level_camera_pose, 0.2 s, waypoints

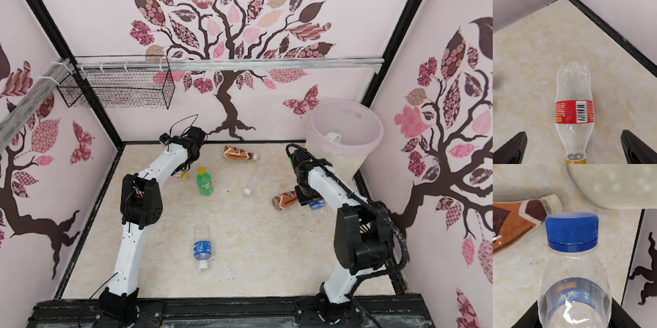R 247 764 464, 37 91 19, 91 -39 11, 53. L -308 784 660, -57 71 41, 60 2 80, 89. Camera 887, 0 77 63, 100 1 0
R562691366537591519591461511053 L423696415443571541560502580089

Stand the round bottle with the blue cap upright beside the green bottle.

R555684375533586539593462504042
